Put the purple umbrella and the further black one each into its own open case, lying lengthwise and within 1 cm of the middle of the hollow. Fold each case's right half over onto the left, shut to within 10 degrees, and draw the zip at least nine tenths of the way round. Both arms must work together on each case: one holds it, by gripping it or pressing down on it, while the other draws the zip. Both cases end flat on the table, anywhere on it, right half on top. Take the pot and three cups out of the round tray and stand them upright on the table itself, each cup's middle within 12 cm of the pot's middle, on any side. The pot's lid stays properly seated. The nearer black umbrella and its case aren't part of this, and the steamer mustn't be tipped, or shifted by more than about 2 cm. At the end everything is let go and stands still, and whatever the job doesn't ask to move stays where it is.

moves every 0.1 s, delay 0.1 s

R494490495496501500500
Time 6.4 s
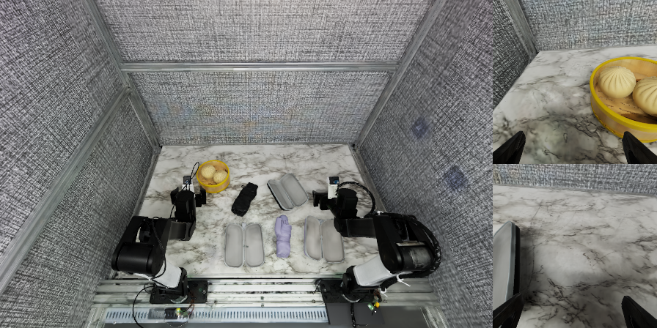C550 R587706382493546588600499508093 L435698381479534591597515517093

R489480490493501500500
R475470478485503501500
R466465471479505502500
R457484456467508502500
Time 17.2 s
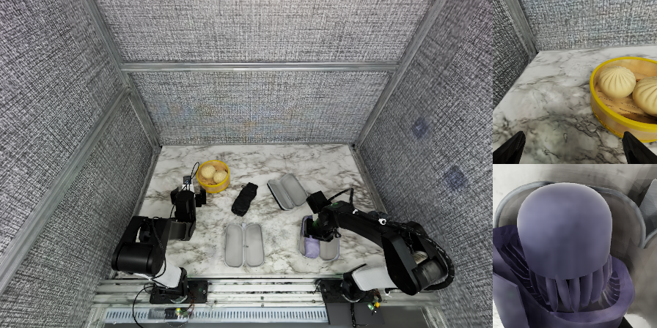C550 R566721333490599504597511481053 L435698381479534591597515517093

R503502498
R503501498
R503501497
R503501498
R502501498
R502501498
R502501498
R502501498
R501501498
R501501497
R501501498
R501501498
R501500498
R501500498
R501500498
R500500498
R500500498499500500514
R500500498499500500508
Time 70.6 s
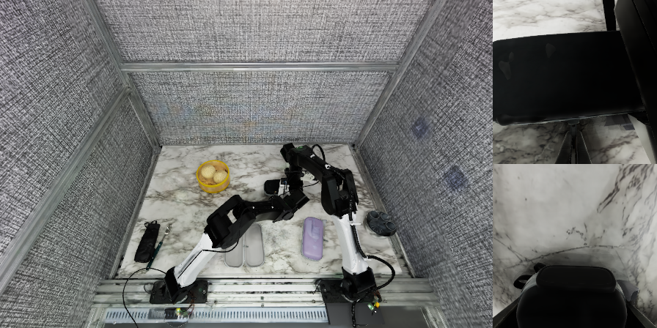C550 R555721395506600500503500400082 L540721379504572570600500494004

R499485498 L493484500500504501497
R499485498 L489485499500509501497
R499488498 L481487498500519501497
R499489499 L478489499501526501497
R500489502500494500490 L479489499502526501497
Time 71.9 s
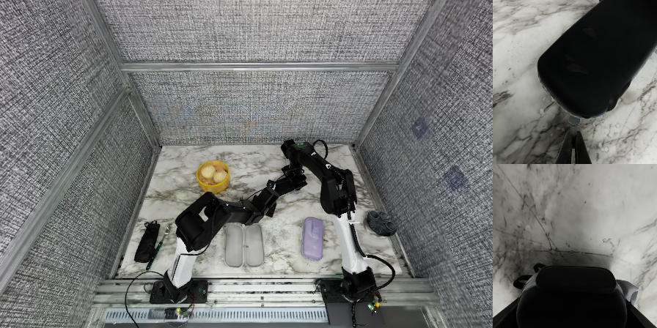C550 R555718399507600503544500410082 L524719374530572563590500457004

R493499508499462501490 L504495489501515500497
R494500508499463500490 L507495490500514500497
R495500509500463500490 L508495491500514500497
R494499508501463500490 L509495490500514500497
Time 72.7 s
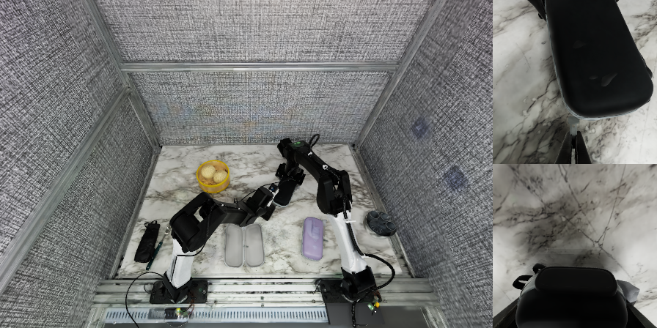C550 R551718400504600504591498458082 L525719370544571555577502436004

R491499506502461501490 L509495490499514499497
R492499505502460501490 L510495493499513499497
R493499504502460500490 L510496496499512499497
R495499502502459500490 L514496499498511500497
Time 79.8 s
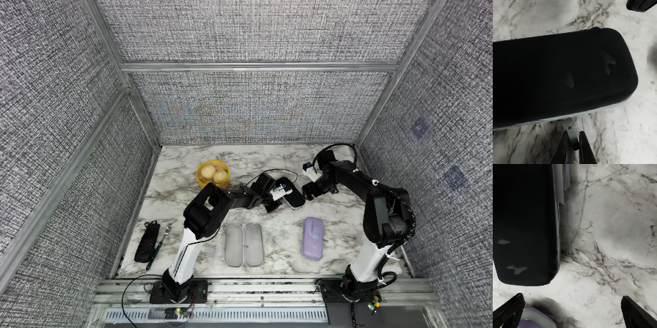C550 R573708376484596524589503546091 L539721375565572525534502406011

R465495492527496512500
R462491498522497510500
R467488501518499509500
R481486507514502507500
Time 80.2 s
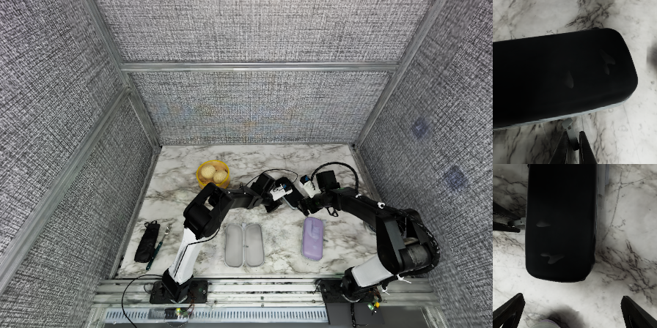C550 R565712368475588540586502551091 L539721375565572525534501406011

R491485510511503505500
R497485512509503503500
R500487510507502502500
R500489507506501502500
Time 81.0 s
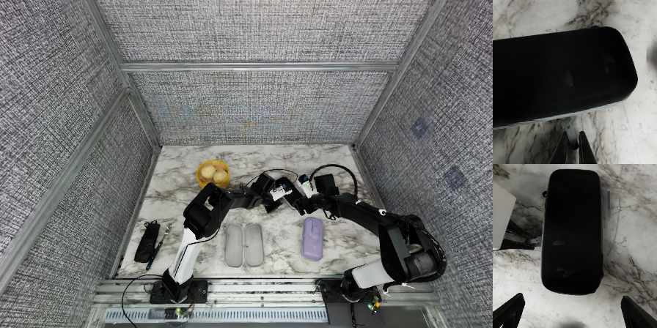C550 R561709370471582550587501549091 L539721375565572524534501406011

hold
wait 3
R497505502 L500500501
R494510505499501500500 L500500502
R491516509 L500500502
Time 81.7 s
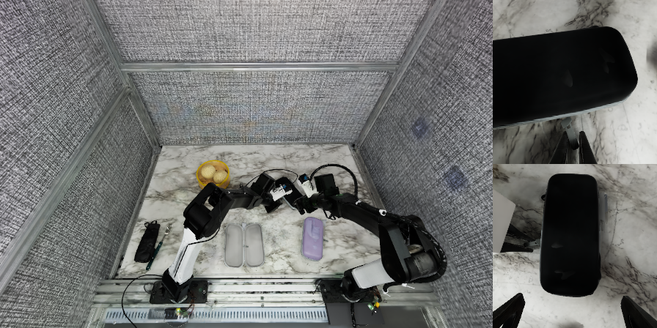C550 R561708371472581551587500548091 L539721375565572524534501406011

R489523511498502500500 L500500502
R490523513 L500500502
R491519514 L500500502
R492516515
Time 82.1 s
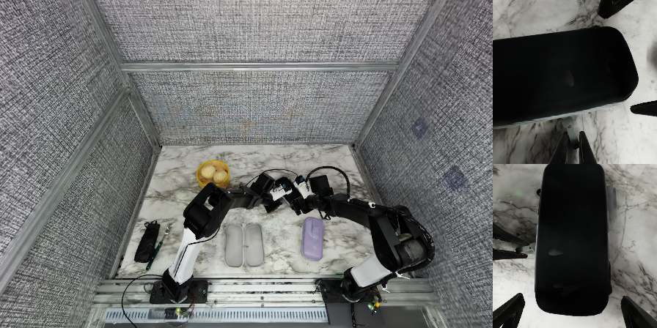C550 R559715372473583549588501547091 L539721375565572524534501406011

R492515516
R492513514
R492510513
R493503512
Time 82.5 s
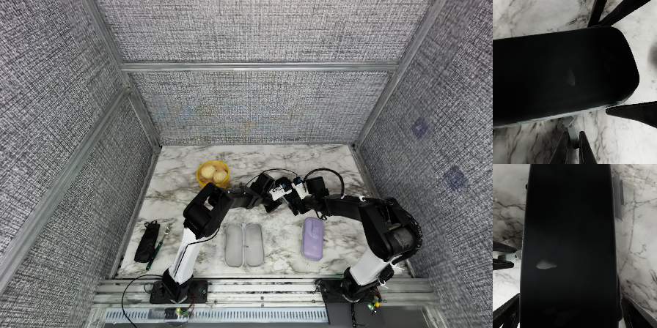C550 R558721375473583549589501546091 L539721375565572524534501406011

R494500510
R495498509
R495499508 L500502500
R495500507 L500502500
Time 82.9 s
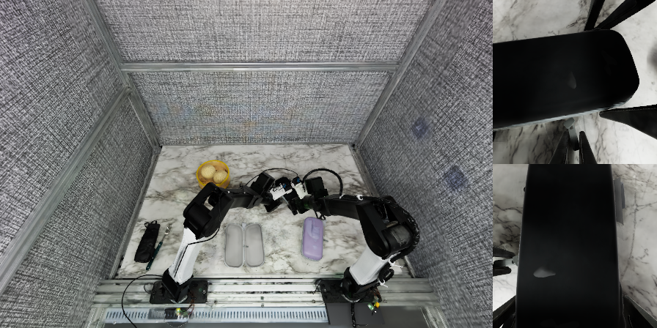C550 R557721376473582550589501546091 L539721375565572525534501406011

R496500506 L500502500
R496500504501500500491 L500503500500500500495
R498500502500500500491 L500503499500500500495
R499501501500500500482 L500503499500500500494
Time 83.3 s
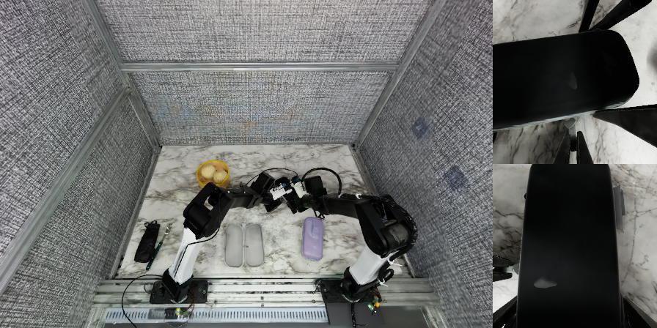C550 R556721377473582551588500547086 L539720375565572525534501406005

R500501501500500500482 L500503499
R501501500500500500482 L500503499
R501501500500500500491 L500503499
R501501500500500500491 L500503499
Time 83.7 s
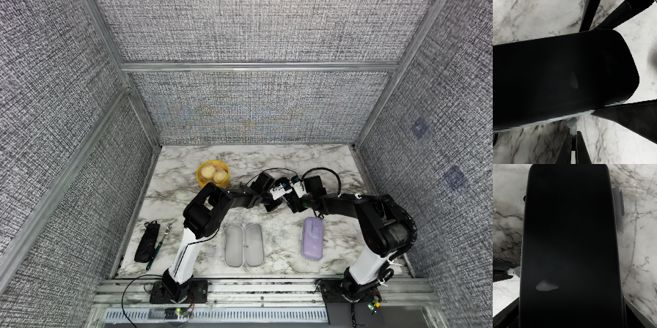C550 R556721377473582551588500547082 L539720375565572525534501406004

R500501500500500500491 L500503499
L500503499
L500503499
L500502499
L500502499
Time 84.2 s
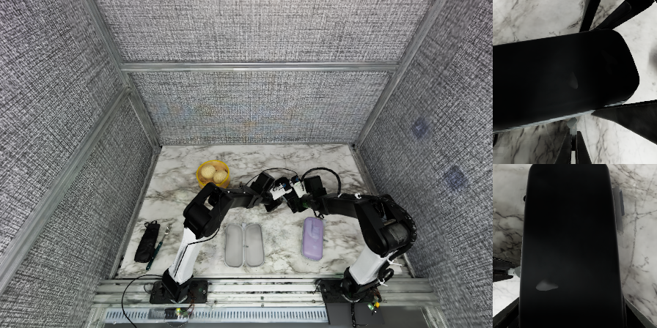C550 R556721378473582551588500547082 L539720376566571525534501406004

L499502499
L499502499
L499502498
L499502499
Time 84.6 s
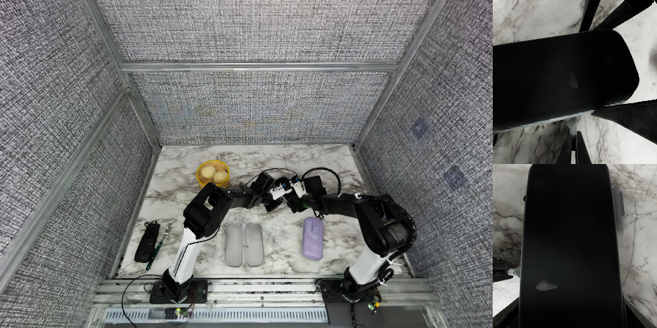C550 R556721378473582551588500547082 L539720376566571525534502406004

L499502498
L499502499
L499502499
L499502499
R500492499 L499494499
R500484499 L499486498
R500485499 L495486504
R500486499500502501490 L491486511
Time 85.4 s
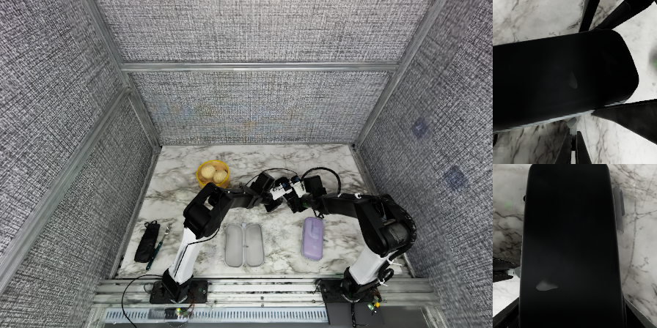C550 R556721378473582550588500547082 L539720376566571525534501406004

R498486505501495501490 L483487520500493501497
R498486511501487500490 L475487529500485501497
R495486516502479500490 L469487535501477500497
R495487519503475501490 L463487540501471501497
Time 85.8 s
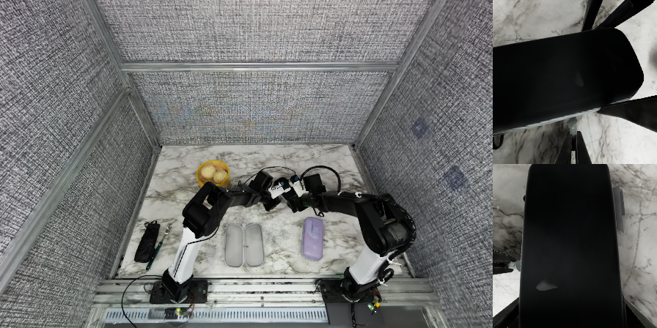C550 R555721378471583547586501551082 L537720377566571524536499407004

R495488518503474501490 L460488544502478501497
R496488516503473501490 L458487548502486502497
R496488515502473501490 L456487554502495502497
R498489513502472501490 L457488558503501502497
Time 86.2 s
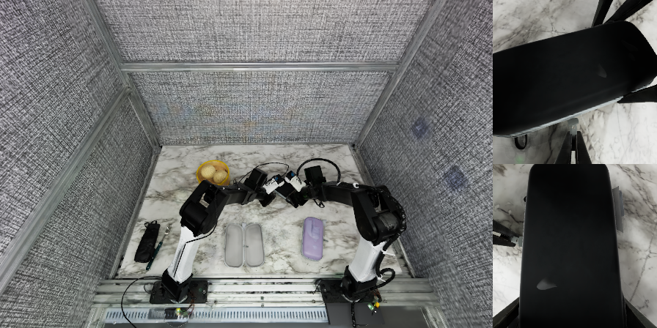C550 R553720385460583540572501569082 L531719385563571531546497411004

R499493509500471500490 L461491555503505503497
R495497502499468499490 L464495547503508503497
R490498497498466499490 L471495538502511504497
R488497495498465499490 L479494532503513504497
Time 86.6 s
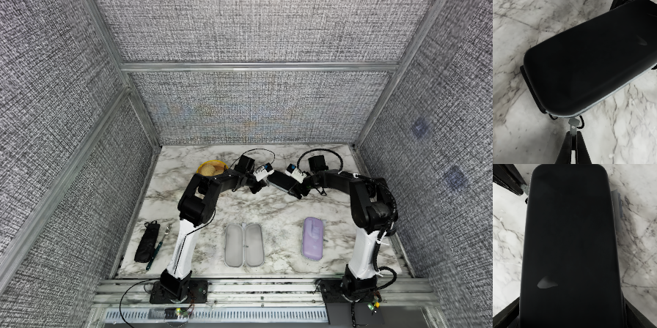C550 R555718394453582533558500581082 L521719400566570527541497409004

R486496495499464499490 L484492526503514504497
R487496495499464500490 L487492522503515503497
R487496494498464500490 L488492520502515503497
R487496494498465500490 L487493519502516503497
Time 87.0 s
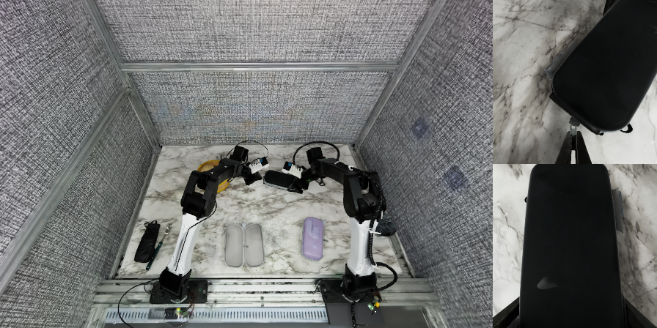C550 R553719400447582520535499594082 L517719410568571520529499404004

R487495492497465500490 L490493515501516502497
R486494490497466500490 L493493510500516502497
R489494484495472501490 L496493496498515502497
R491494477494478501490 L496494483497515503497
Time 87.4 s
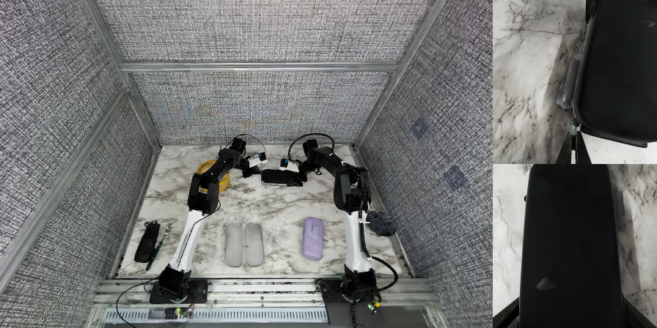C550 R550719408444583509509495599082 L516719418570570512513504401004

R492498471493484502490 L494498474495510503497
R493501474494489502490 L493501474496506502497
R493503478495492502490 L493503478498502502497
R492502485497493503490 L494499486
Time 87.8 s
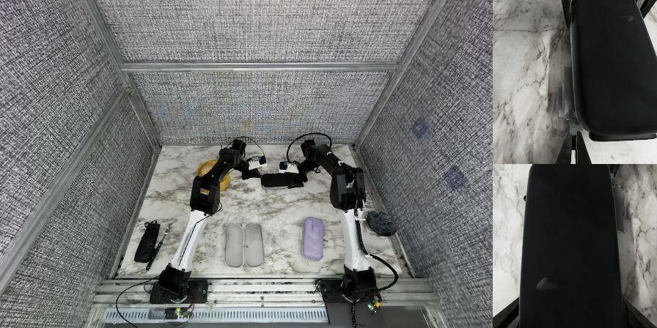C550 R550721404445583499498499600082 L516721413572570503503500400004

R493501487497495503490 L495499488
R493501487497495503490 L495499488
R493501487497495503490 L496500489499500503497
R493501487497496502490 L498499492499500503497
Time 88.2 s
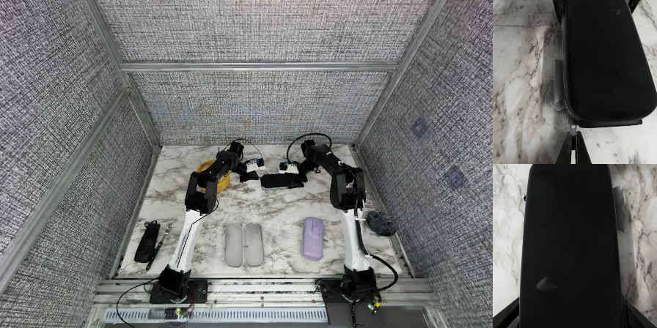C550 R550721404444583499496498600082 L514721410572570504504502400004

R493501487496496502490 L499499494499501503497
R493501487496496502490 L499500494499501503497
R494501487496496502490 L499499494499501503497
R494501488496496502490 L499499494499501503497
R494501488496497502490 L499499494499500503497
R494501488496497502490 L499500494498500503497
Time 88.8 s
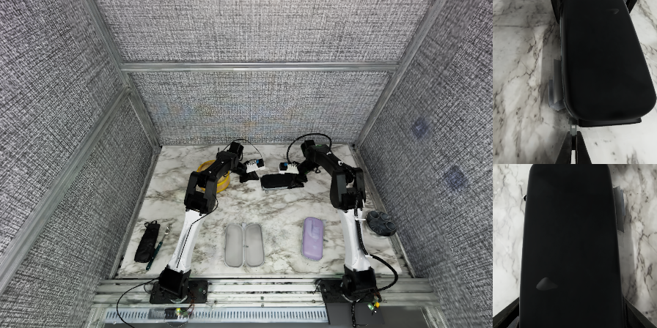C550 R550721404444583499495498600082 L514721409572570504503502400004

R495501490496498502490 L499499496499500503497
R497500492497499501490
R498500495
L500499502
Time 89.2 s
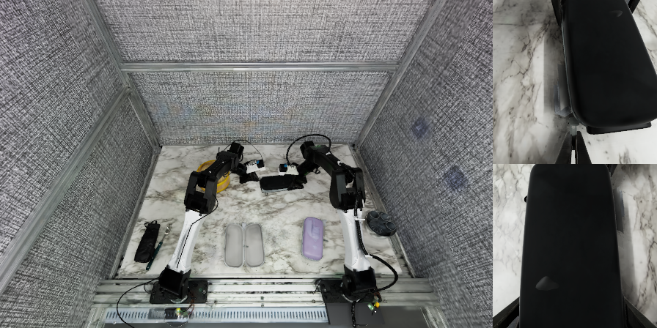C550 R548721401442582495492500600082 L514721408571571502503500400004

L500499502
L500499503
L500499503
L500499503
L500499503
L500499502
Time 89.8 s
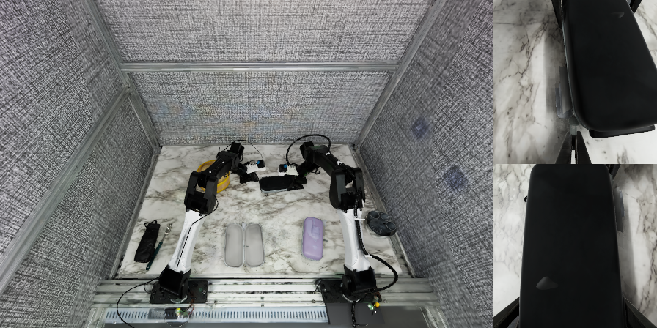C550 R548721401442581495491500600082 L514721407570571502503500400004

L500499502
L500499502
L500499502
R502500501500502499514 L500499502501500500517
R502500501500501499511 L500499502501500500517
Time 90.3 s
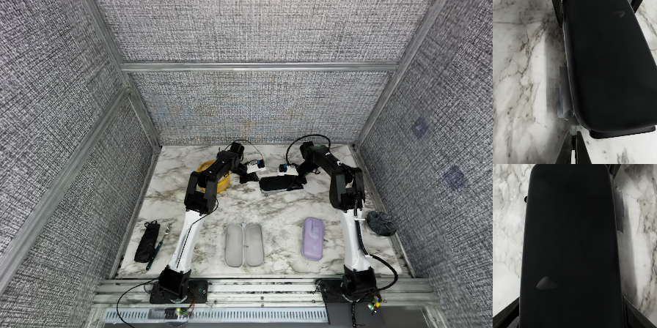C550 R548721401442581494492501600083 L513721408569572502503500400005

R502500502501501499509 L500499501500500499513
R504496508504500499500 L502496500499500496500
R506496510505500500500 L502495500499500495500
R505496510505500500500 L502495500499500495500
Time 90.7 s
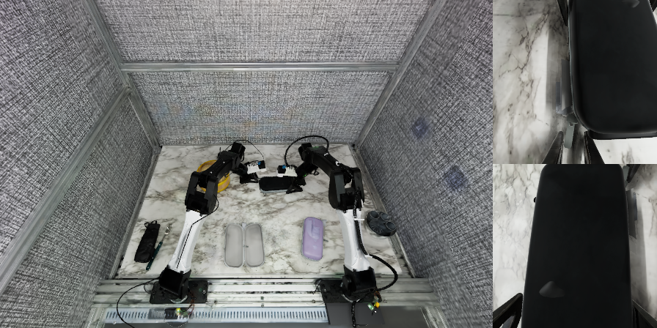C550 R547722398442581491492505600091 L513722408566575504503502400019

R504486510505500500500 L498488499499500495500
R502475510505500500500 L493481498499501496500
R502455509506500500500 L484468497
R501440506505500500500 L475454498
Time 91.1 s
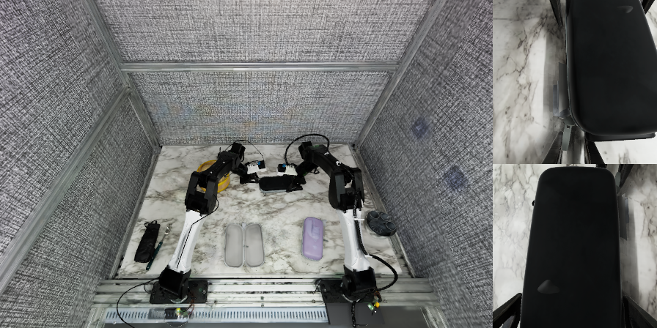C550 R547719400442581493492503600091 L513722407568573502502500400019

R504440496502506498500 L473445485501492498500
R507443488499512496500 L476441472502485497500
R513462474493523493500 L485449453503476497500
R516481468489531490500 L493457456507469498500
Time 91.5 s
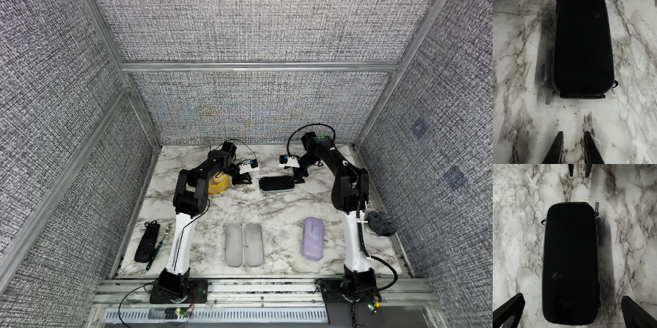C550 R547704399443582498499502600091 L503711397568574503511495401019

R518496467487537488500 L498467458508465498500
R517500475489539487500 L500471462508462498500
R516499478491540487500 L497471466508460498500
R517497479492541487500 L494469466508457498500
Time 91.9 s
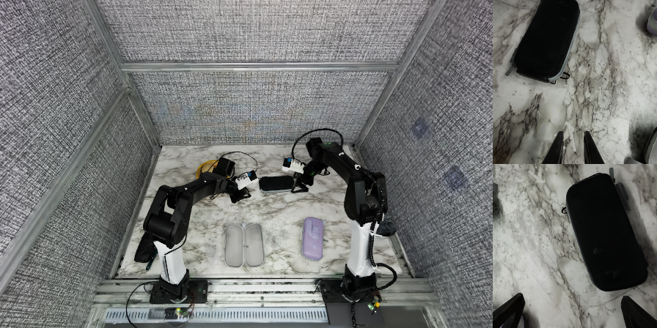C550 R553702385453588499532518593091 L502704374562575522537496407019

R518496478492542487500 L493471476507461497500
R518496478492542487500 L492476483506466497500
R518498476491542486500 L491485500505474497500
R519500474490543486500 L490493508503481498500
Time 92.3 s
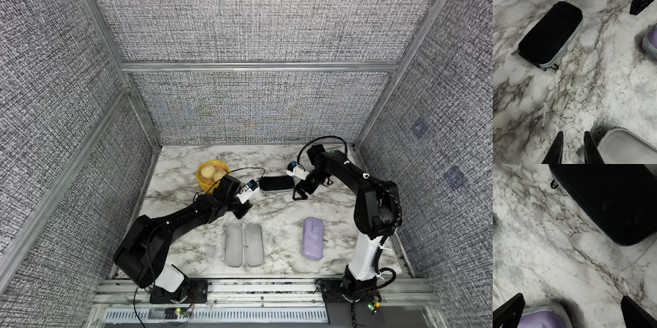C550 R557702374466594502567522571091 L502697359554573542561500421019

R519500472490543486500 L492496512503487499500
R520500470490543486500 L494495511503491499500
R520500470489542486500 L496495509504494499500
R520501469488542486500 L497495508504495499500
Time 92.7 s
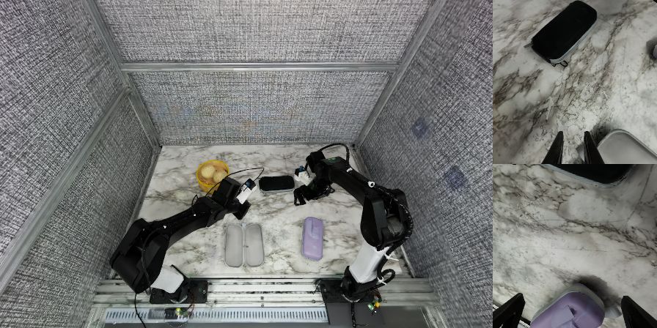C550 R561703364480598501591519536091 L500696360550573546569499428019

R522505464488542485500 L498496506503496499500
R524509457487542485500 L499496504502498499500
R521509461489536486500 L500496503
R518507470492530488500 L500497501
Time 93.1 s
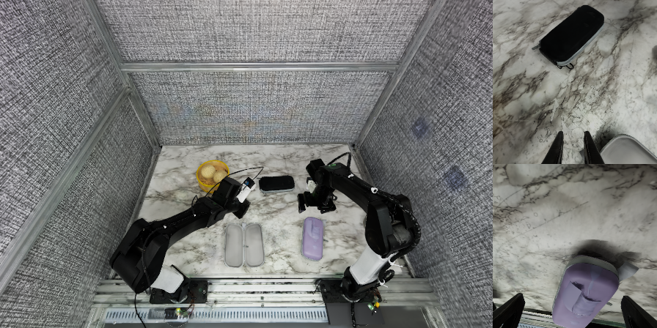C550 R567705351491599491600509496091 L500696362548572550572500430019

R512503485497520491500
R508500493500511494500
R506498499502506495500
R505498500502502496500
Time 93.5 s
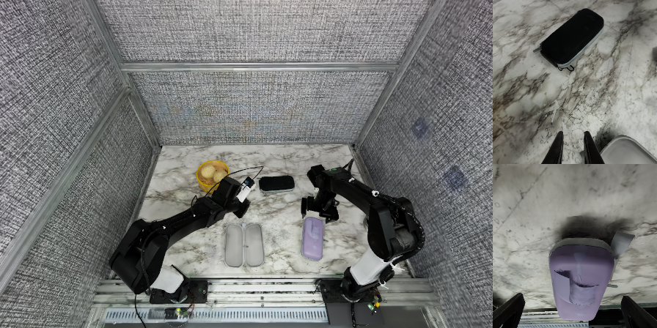C550 R569706346494599486597502476091 L500695362549571550572500430019

R505498500502501496500
R505498500502500497500
R504499499502500497500
R503499499
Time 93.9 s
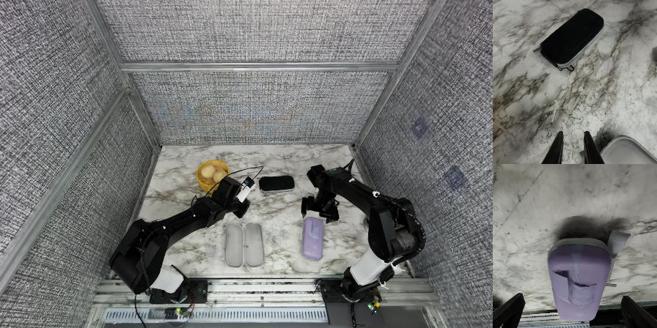C550 R570706346496599487597500474091 L500695362549571550572500430019

hold
hold
hold
hold
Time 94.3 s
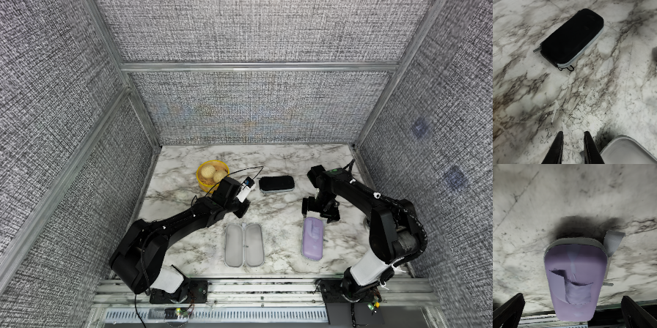C550 R570706346498599488597499474091 L500695362549571550572500430019

hold
R500507500
R500513500
R500520500498501501500
R500524502498501502500
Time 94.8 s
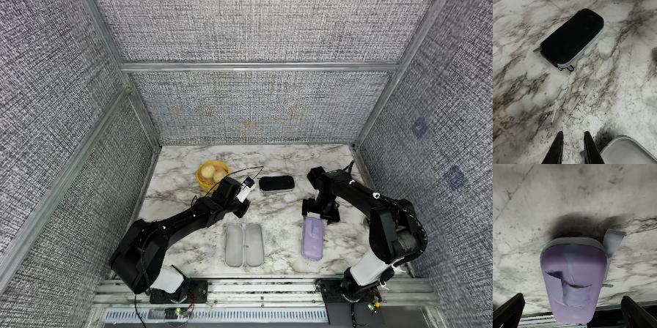C550 R571708344498599487597498474091 L500695362549571550572500430019

R499526502496501503500
R498527501494501503500
R498526501493500503500
R497525500493500504500
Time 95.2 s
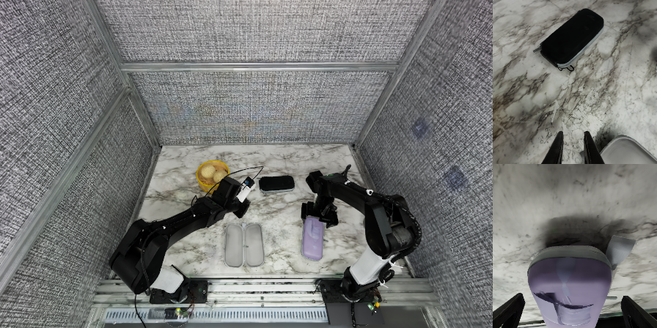C550 R571714344499598483596497474091 L500695362549571550572500430019

R497521499493500504500
R497518498494500504500
R497512500496499504500
R497508500498499503500
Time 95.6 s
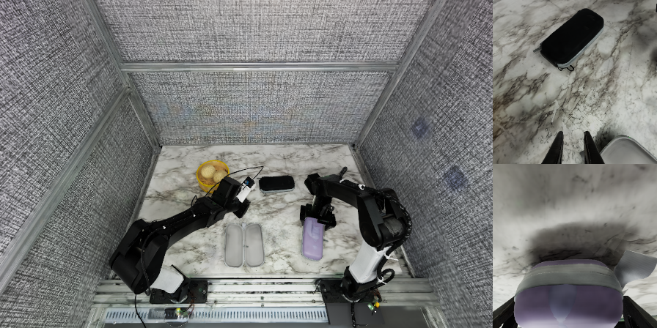C550 R571720343497597477596496474091 L500695362549571550572500430019

R498506500498500503500
R499505500498500503500
R499505499498500503500
R499505499498500502500
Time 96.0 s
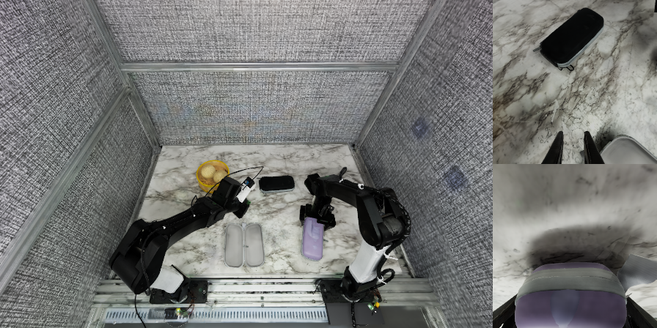C550 R570720343496597477596497474091 L500695362549571550572500430019

R499505499498500502493
R499504499498499501493
R499502500499500501486
R500500500500500500486
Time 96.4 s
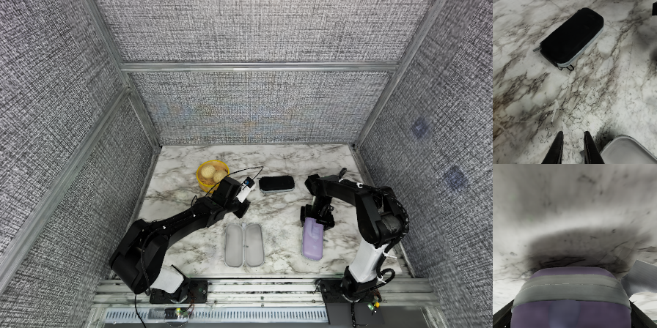C550 R570721343495597475597498474084 L500695362549571550572500430019

R500499501500500500486
R500499501500500500493
R500499501500500500493
R500499500500500500493
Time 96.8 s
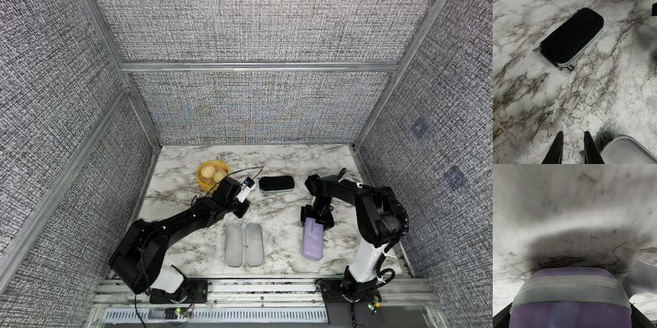C550 R570721343495597475597498474083 L500695362549571550572500430019

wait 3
R500487500
R500474500
R504475504500506500490
R508478506500513500490
R515484509500524500490
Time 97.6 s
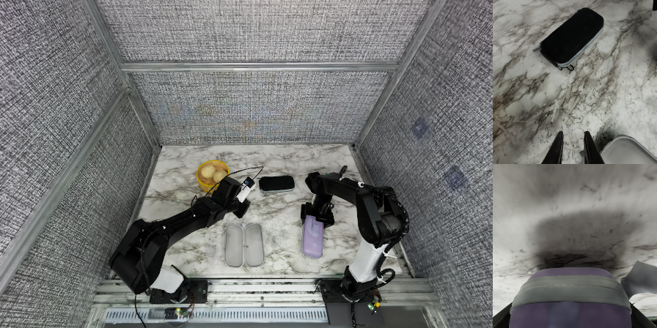C550 R571719345494597476596499472083 L500695362549571550572500430019

R518487511499533500490
R519488515499539501490 L512501497500498500500
R518488517500542501490 L523502494500496500500
R515490518500543501490 L544503489500492500500
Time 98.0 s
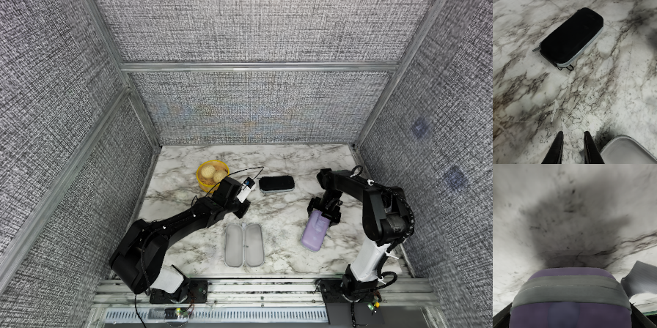C550 R578717349488597479583498444083 L501695361549572550571501430019

R513492518500543501490 L559503489500488499500
R511492520500543502490 L566501490501484498500
R510492521501544502490 L565500493502481496500
R509493522501544502490 L562500495502478496500
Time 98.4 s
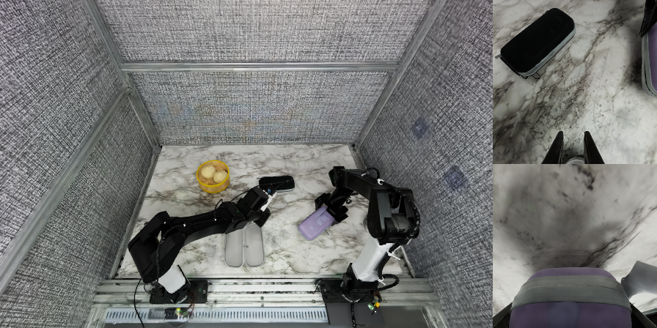C550 R584717354481597484553497415083 L522698353546573550573502431019

R508493523502544502490 L560502495501478497500
R505493521502538502490 L559504493500478498500
R503493518502533502490 L557507490500478499500
R499499513502522502490 L554513489500478500500
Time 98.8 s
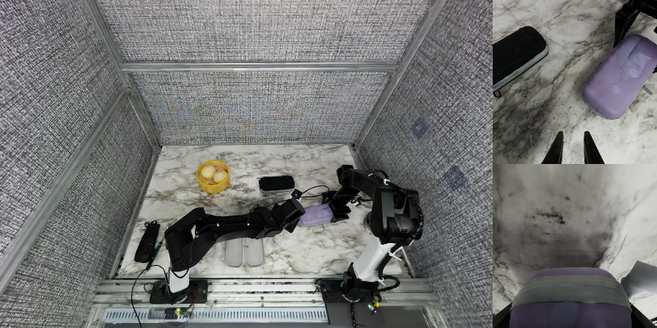C550 R588717358478597493516496401083 L546697349541571557581500442020

R497506509502514502490 L552519487499479502500
R496511506502508502490 L543535489499480503500
R495515503501505503490 L535549491499482504500
R496510503501503503490 L519554494499484505500
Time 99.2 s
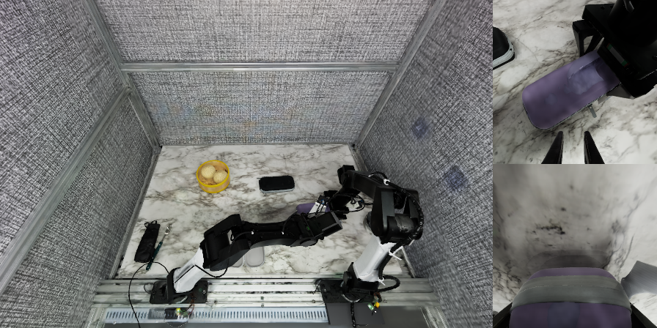C550 R589720360478597496503497400083 L569701343535570562588497453020

R496504504502502502490 L510550497500487505500
R497501504 L500531500501490503500
R498501502 L497513502502493501500
R498501502 L496503503502494501500
